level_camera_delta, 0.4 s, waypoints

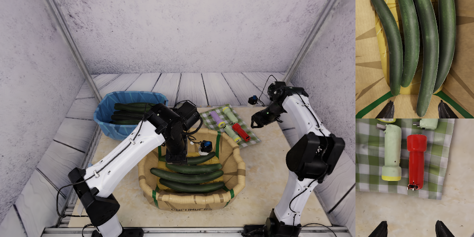R 393 627 517, -12 97 22, 89 1 45, 48. L 8 546 292, 19 98 8, -4 9 -100, 45. Camera 803, 0 75 66, 100 1 0

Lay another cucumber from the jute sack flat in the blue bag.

R500500500500500500499 L534601494457498513499
